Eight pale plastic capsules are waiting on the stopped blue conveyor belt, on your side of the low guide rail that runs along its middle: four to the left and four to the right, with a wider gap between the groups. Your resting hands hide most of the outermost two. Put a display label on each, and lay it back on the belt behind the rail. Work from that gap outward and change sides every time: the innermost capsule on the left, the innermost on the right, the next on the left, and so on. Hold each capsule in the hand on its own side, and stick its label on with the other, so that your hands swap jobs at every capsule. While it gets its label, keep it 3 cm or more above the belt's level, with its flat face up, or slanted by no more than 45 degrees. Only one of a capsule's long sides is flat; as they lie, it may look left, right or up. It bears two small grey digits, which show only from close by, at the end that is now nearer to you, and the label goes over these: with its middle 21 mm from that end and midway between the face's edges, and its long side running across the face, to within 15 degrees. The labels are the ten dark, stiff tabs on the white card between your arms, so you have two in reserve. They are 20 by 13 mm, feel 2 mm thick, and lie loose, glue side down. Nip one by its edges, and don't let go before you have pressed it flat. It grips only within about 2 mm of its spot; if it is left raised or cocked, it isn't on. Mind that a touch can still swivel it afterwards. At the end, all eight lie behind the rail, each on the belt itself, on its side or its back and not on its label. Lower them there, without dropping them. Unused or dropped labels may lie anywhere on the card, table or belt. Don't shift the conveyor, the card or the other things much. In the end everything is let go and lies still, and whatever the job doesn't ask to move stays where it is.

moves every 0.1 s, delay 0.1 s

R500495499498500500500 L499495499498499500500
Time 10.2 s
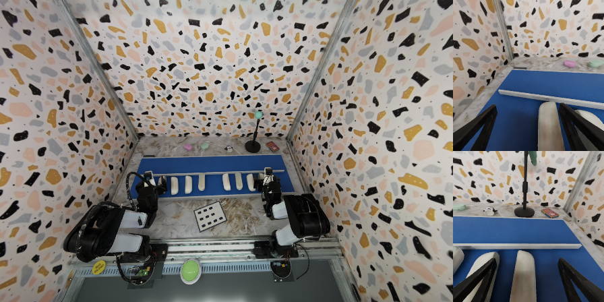C549 R562699372500527596600493502093 L406695360469521593595510529093

R500489498496500499500 L498490497495499500500
R492474490494496495500 L506473497493496498500
R484462484492492491500 L515460498492494495500
R468488466485484484500 L542487496482495494500
R458526450476479477500 L558527491471496493500
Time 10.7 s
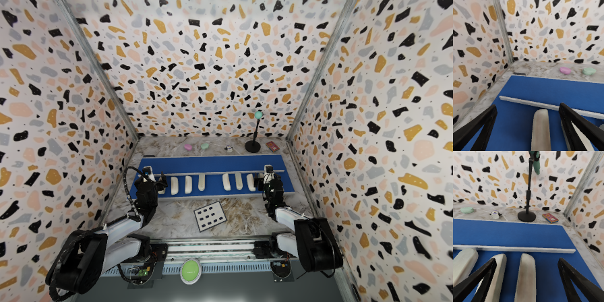C549 R558684368494525597599488509093 L413679362470522593595504529093

R454561439469477472460 L567568477455499497466
R457570435468478469460 L564584465447500501466
R456570424468468464460 L559562455442502500481
R452566416469458460474 L556538452440503498500
R465545426470456460483 L554509468446502493500
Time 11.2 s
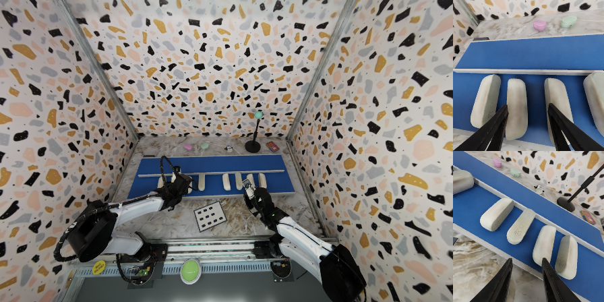C549 R535702344471557577579469553037 L443700357480569570598514514059

R477519442474458462500 L553494481451501490500
R485493459476461466500 L544489494461499491500
R484484460476459468500 L538489503470499492500
R485483457474456467500 L522496502479499495500
R487483456473454466500 L511499502485498498500
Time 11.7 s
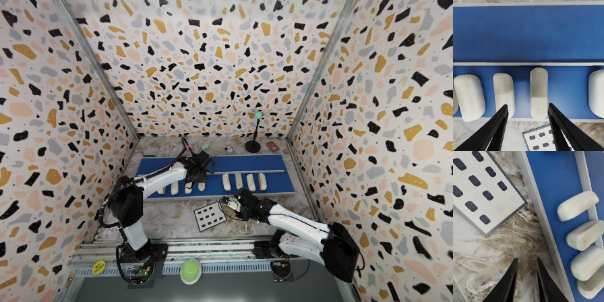C549 R520703325473590534518470594027 L469694363496594534600501507059

R473484468478458471500 L501501495489499500500
R460485479482463478500 L498501494492499501500
R467502482486471483500 L495501492494499501500
R479519481488478485500 L495501494495499501500
R499529478489484485500 L495501495496499501500
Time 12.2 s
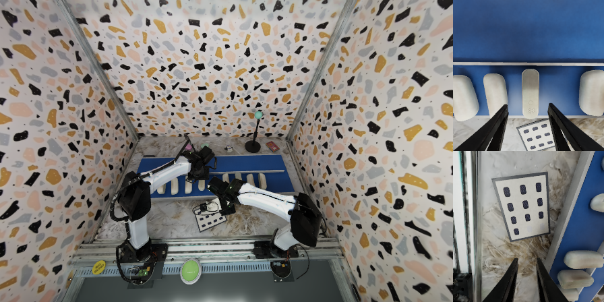C549 R502699321486598510473487595027 L471695363498596529600500507059

R506529481490488486500 L495501496496499501500
R507519487493492490500 L496500497497499501500
R507512489494495492500 L498500498
R507506491496496494500 L499501498
R507504492496497495500
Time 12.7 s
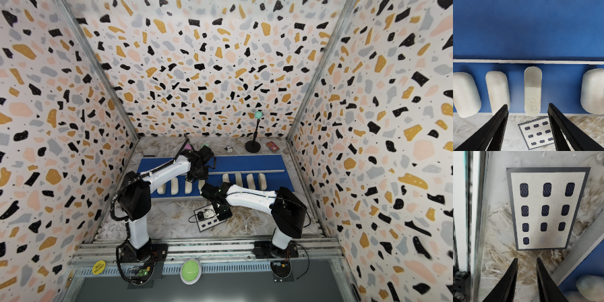C549 R502708317497600502462497592027 L470694362497597526600501508059

R507502493497498496500
R507502493497498496500
R507502493496498496500
R507502493496498496500
R508502493497498495500
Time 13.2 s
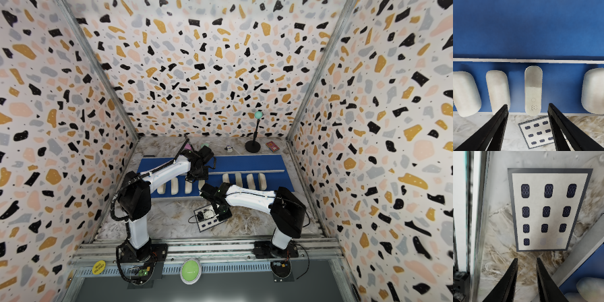C549 R502709316497600501461498592027 L470695362497597525600501508059

R506501495497499496500
R504500497498499498500
R502499499
R500498500
R499498501
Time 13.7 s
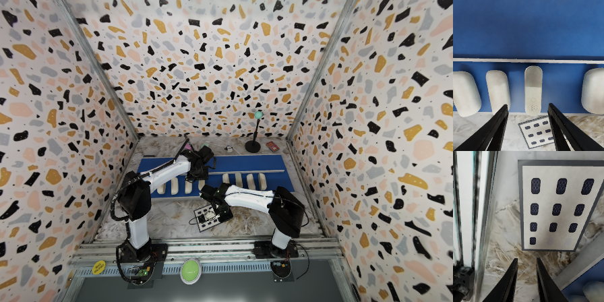C549 R504709315501600498459502591027 L470695362497597525600501508059

R498498501
R498498501
R499499501
hold
hold
R496509503502500500500 L498506512501501495485
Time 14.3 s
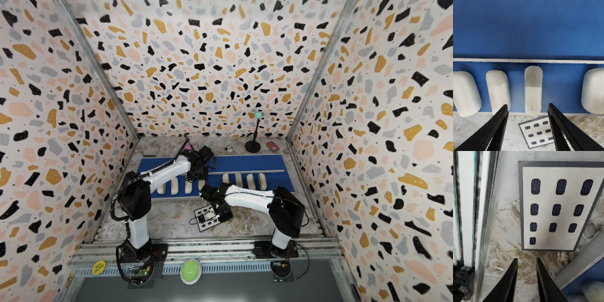C549 R503709315501600498459502591027 L470695362497597525600501508059

R493519506 L497513523501502489485
R493522507 L495519526501502488492
R495523506503501500500 L498522524502502489500
R499519504 L505520514502504492500
R501517503 L508517507502504495500
